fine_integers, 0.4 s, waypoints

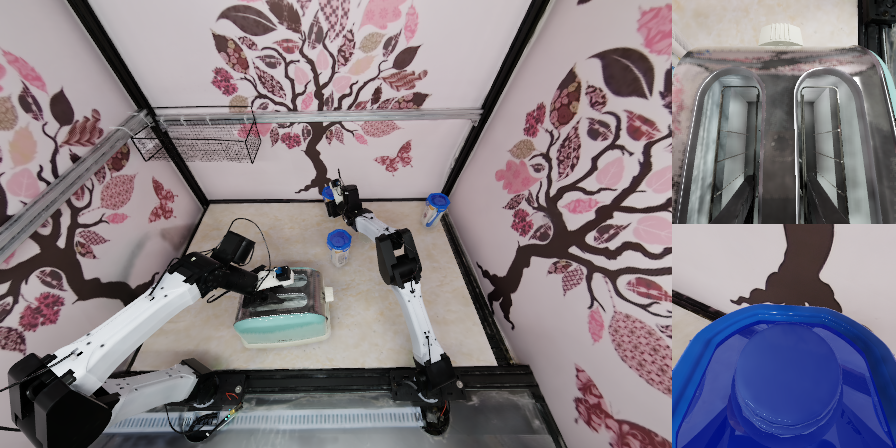R 657 -55 91, 79 42 -45, 47 -88 0, 68. L 203 103 178, 5 -59 -80, -100 -8 0, 36. Camera -58 -58 796, 64 0 -77, -2 -100 -1
65731,-5471,9124,-24040,-6032,-14867,6829,20322,10284,17844,19377,-17889,6391,3591

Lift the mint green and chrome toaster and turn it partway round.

65618,-5469,8723,-24170,-6041,-14620,6312,19493,7437,19240,17765,-17157,6829,0
